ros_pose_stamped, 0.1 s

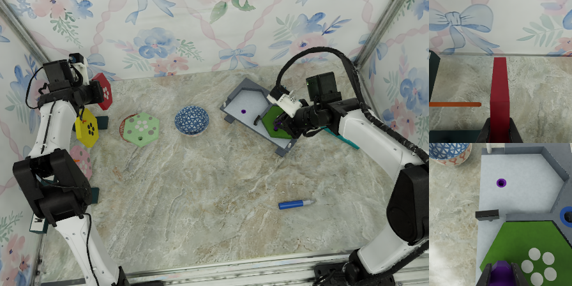R 431 -168 136, 42 46 -78, 72 -69 -2, 19. L 614 399 141, 73 -6 -69, -2 -100 8, 15. Camera 3 52 853, 47 -2 -88, -9 -100 -2
right_pose: {position: {x: 0.4309, y: -0.1683, z: 0.1360}, orientation: {x: -0.870, y: -0.368, z: -0.299, w: 0.137}}
right_gripper: {position: 0.0194}
left_pose: {position: {x: 0.6137, y: 0.3994, z: 0.1408}, orientation: {x: 0.918, y: 0.008, z: 0.395, w: 0.038}}
left_gripper: {position: 0.0150}

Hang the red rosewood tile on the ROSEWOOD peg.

right_pose: {position: {x: 0.4309, y: -0.1682, z: 0.1424}, orientation: {x: -0.870, y: -0.368, z: -0.300, w: 0.137}}
right_gripper: {position: 0.0000}
left_pose: {position: {x: 0.6135, y: 0.4017, z: 0.1403}, orientation: {x: 0.918, y: 0.008, z: 0.396, w: 0.038}}
left_gripper: {position: 0.0000}
